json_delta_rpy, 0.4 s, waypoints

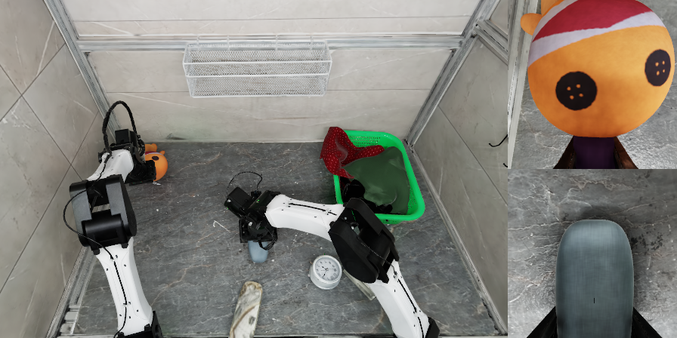R 323 51 23, 26 2 -97, 6 -100 -1, 61. L 517 431 68, 40 6 -92, 18 -98 1, 26. Camera -118 61 860, 65 0 -76, -1 -100 -1

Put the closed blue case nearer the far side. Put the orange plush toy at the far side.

{"right": {"position": {"x": 7.6, "y": -5.1, "z": 0.6}, "rotation": {"roll": -0.3, "pitch": -0.8, "yaw": 0.0}, "grip": 0.22}, "left": {"position": {"x": 0.3, "y": 0.0, "z": 0.1}, "grip": 0.00}}
